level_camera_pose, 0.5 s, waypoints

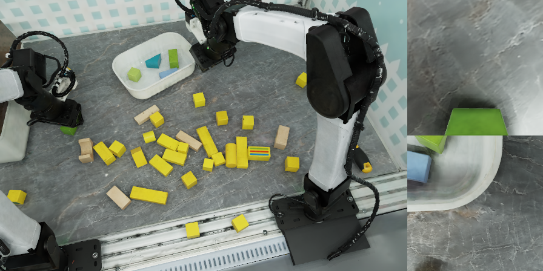R 10 586 561, -21 89 41, 83 -6 56, 51. L -373 674 422, 4 97 24, 98 1 -17, 52. Camera 701, 0 88 48, 100 0 0
R502646390479589541583494556051 L407668355504597524598501483052

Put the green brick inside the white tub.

R527640363464592516529494595063 L407670355505597523598500482052
